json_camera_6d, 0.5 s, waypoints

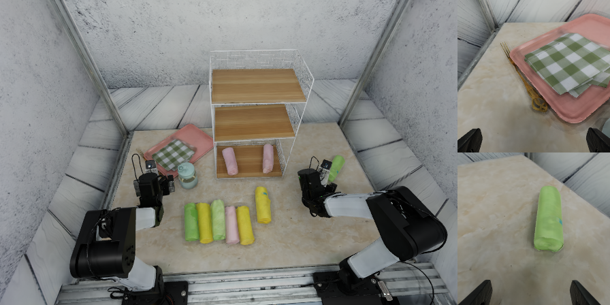R 373 114 895, 52 -25 82, 84 36 -42, 71. L -295 104 889, -26 -37 89, 97 -12 23, 93. Camera 830, 0 -64 -76
{"right": {"position": [0.373, 0.114, 0.895], "rotation": [0.186, -0.901, -0.392, 0.836, 0.355, -0.419], "gripper": 0.071}, "left": {"position": [-0.295, 0.104, 0.889], "rotation": [-0.025, -0.921, -0.390, 0.966, -0.123, 0.228], "gripper": 0.093}}

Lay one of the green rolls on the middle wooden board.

{"right": {"position": [0.404, 0.090, 0.894], "rotation": [0.210, -0.836, -0.508, 0.796, 0.447, -0.408], "gripper": 0.070}, "left": {"position": [-0.295, 0.104, 0.889], "rotation": [-0.025, -0.920, -0.390, 0.966, -0.123, 0.228], "gripper": 0.093}}
